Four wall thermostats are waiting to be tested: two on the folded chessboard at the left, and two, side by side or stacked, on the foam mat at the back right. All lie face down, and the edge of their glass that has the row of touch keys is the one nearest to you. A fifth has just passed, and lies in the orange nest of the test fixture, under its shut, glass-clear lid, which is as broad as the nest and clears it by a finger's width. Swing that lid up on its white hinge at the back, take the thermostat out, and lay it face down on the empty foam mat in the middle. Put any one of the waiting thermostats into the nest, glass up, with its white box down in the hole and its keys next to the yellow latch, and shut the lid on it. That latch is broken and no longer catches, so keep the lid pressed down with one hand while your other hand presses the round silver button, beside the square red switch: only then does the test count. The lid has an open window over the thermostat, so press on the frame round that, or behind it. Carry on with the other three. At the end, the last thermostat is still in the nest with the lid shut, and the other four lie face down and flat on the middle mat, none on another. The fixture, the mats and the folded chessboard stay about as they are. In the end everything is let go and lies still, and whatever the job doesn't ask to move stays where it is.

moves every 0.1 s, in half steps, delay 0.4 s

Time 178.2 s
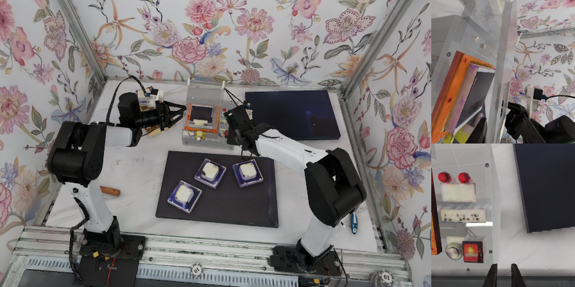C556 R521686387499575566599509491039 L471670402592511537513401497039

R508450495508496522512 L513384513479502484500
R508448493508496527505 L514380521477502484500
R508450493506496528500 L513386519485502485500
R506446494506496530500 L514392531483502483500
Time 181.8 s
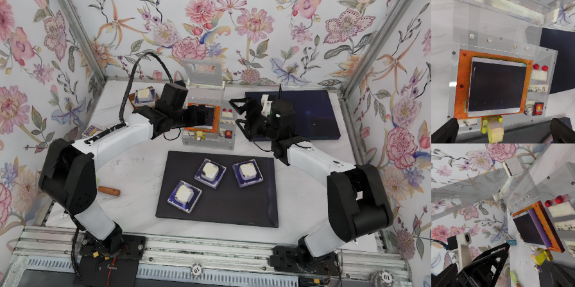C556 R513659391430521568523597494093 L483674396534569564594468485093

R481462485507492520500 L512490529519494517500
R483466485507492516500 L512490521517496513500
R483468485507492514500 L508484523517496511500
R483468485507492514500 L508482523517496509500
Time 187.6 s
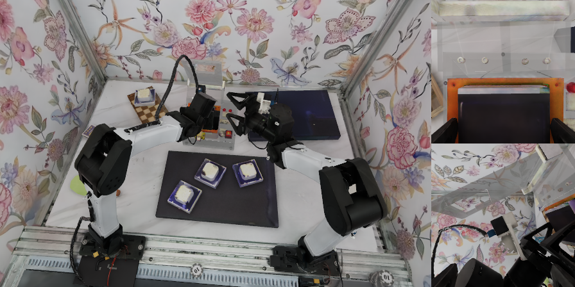C556 R508651390425503566502600498093 L486683406510564576599500487093

L500502500500500500476
L500502500500500500476
L500500500500500500484
L500500500500500500484
L500500500500500500484
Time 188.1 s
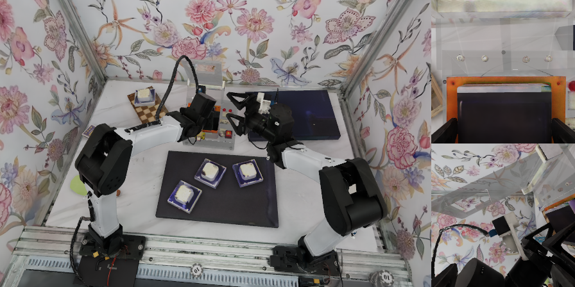C556 R508651390425503566502600498093 L486684406509564576599500487087

L500486498504500498490
L500470498506500496490
L500454494510500493490
L497438492511500491490
L495430488513500489490
L495422484513502489490
L496414476515502489490
L496408472515502489490
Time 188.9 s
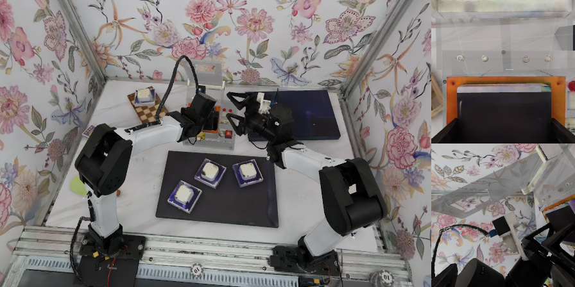C556 R508651390425502566502600498093 L486683406510564576599500487087

L498414474508504473490
L501414484501506458490
L503418490496510444490
L502420494493510438490
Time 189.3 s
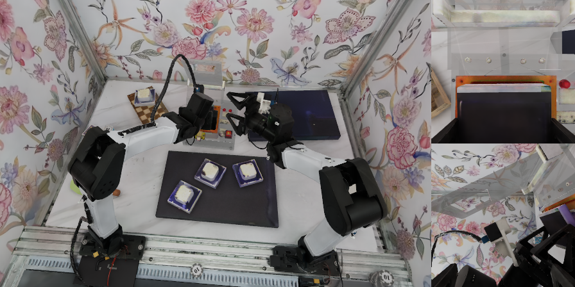C556 R508651390425502566502600498093 L485679403512562577599498486087

L501424492491512434490
L509422487491514432490
L513418485493516430490
L515412487495516430490
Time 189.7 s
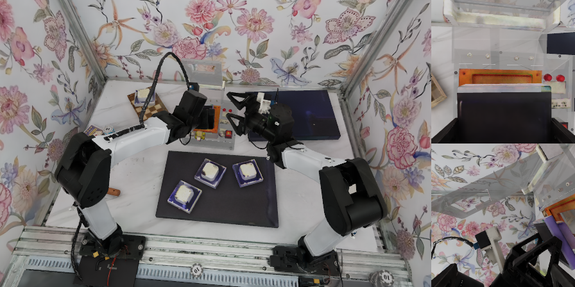C556 R508651390425502566502600498093 L483674400524564573597481485087

L513406491497518428490
L514402493499518428490
L511400491501518428490
L511400489501518428490
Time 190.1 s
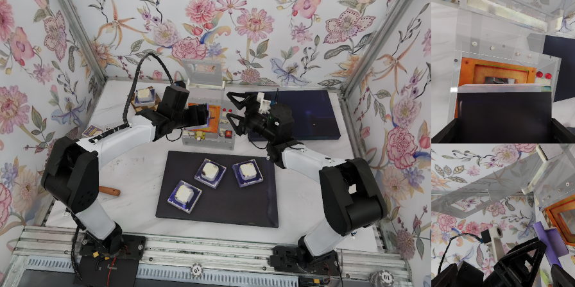C556 R508651390425502566502600498093 L481673397541564565589456488087

R490500501 L511398489503520428490
R480500501 L507394489503520428490
R464500503 L505392488505522427490
R450506504 L505390486505522429490
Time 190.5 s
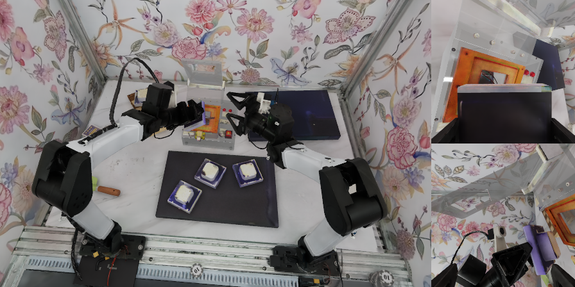C556 R508651390425502566502600498093 L478671396559557557573432493087

R446516508 L505386484507522429490
R451526512494504498500 L507386481509522433490
R467530512494506498500 L509394483512520447490
R473526512494506498500 L515400483515520453490
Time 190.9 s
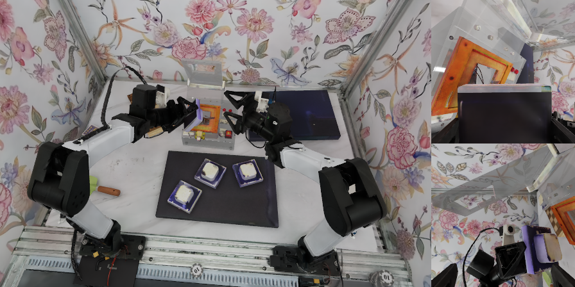C556 R504648390424500565501600501093 L476669396574543551550413501087

R477522514496506498500 L517408485515518459490
R475518512496504498500 L515420485513516463490
R477520510494504498500 L511430489514514467490
R481524509494504498500 L510438493514512473490
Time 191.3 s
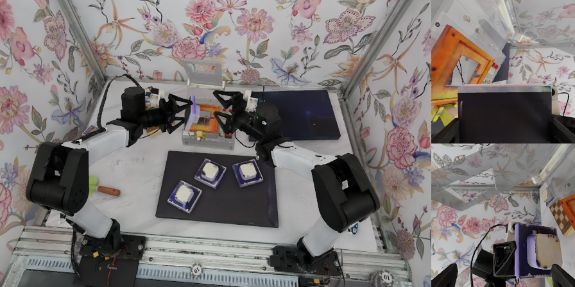C556 R497649390423501564501600501093 L475663394585526546527404505087

R481526509494504496500 L508442493512512473490
R481528509494502496500 L510444493512510473490
R478526508494502496500 L510444493512510473490
R484526507494502498500 L508446493514510479490
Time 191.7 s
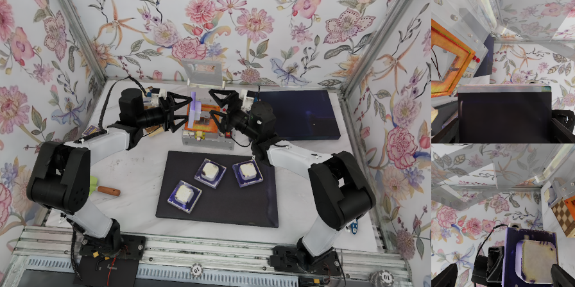C556 R494648390424500565501600501093 L477660393589515543514401507087

R488528507494502498500 L505446492517508485490
R494528506494502496500 L503446490519508491490
R494526506494502498500 L503450490520508493490
R494524506 L503454490520508495490
